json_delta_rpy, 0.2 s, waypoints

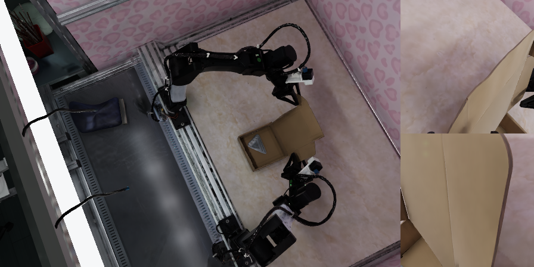R 341 -112 95, 53 79 -32, 68 -62 -39, 36. L 405 78 207, 38 -80 -47, -70 -58 42, 37. Camera -79 -133 1386, 9 20 -98, 91 -42 0

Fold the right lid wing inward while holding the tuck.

{"right": {"position": {"x": 2.4, "y": 5.0, "z": 14.8}, "rotation": {"roll": -2.3, "pitch": -1.7, "yaw": -7.2}, "grip": 0.19}, "left": {"position": {"x": 1.3, "y": -1.8, "z": 6.9}, "rotation": {"roll": 3.0, "pitch": -1.1, "yaw": 7.4}, "grip": 0.19}}
